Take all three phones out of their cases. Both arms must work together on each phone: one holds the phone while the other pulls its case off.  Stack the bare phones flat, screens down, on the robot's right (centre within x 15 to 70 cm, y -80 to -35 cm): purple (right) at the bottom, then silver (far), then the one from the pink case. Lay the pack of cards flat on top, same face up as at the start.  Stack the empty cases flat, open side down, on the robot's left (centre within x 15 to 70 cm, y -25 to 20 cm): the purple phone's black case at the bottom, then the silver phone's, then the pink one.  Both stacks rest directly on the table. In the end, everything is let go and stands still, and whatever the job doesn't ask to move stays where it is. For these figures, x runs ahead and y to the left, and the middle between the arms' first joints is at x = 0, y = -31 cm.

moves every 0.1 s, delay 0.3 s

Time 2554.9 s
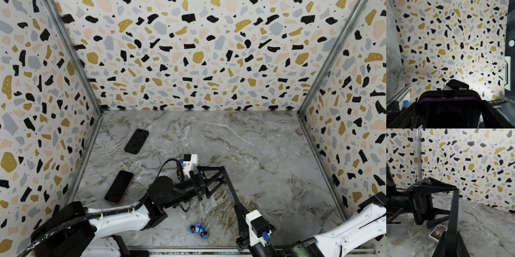C549 R531644306461497592591488539010 L525650333593485534487401494074

R482504482495490503491 L514493506501501500490
R481503481495490504491 L514492506
R481502481495490504491 L515491506501501500490
R481502481495490504491 L514490506502501499490
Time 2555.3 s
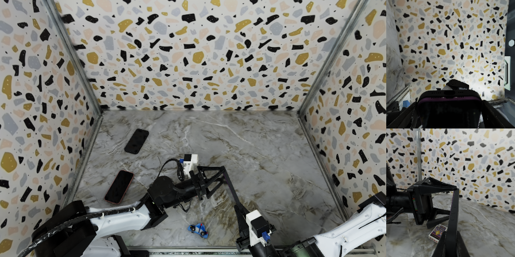C549 R531644306461497592591487539010 L525650333593485534487401493074

R481502481495490503490 L513490506
R481502481495490503490 L512490505
R480501481495490504490 L511490505
R480501481495490504490 L510490505
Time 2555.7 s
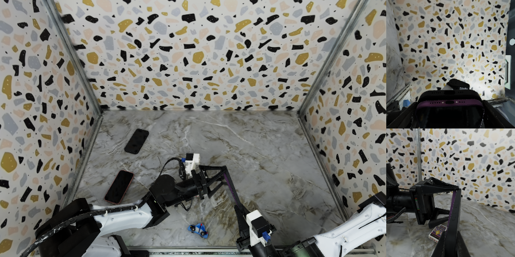C549 R531645306461497592591488539011 L527650333593485533487401494074

R480501481495490504490 L510490505
R480501481495490504490 L510490505
R480501481495490504490 L510490505
R480501481495490504490 L510490505
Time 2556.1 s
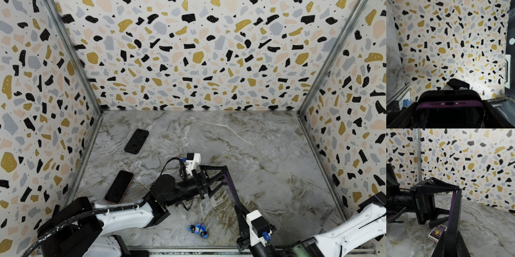C549 R531645306461497592591487539011 L527650333594485532486401494074

R480501481495490504490 L510490505
R480501481495490504490 L510490505
R480501481495490504490 L510490505
R480501481495490504490 L510490505
R480502481495490504490 L510491505
R481502481495490504490 L508491504
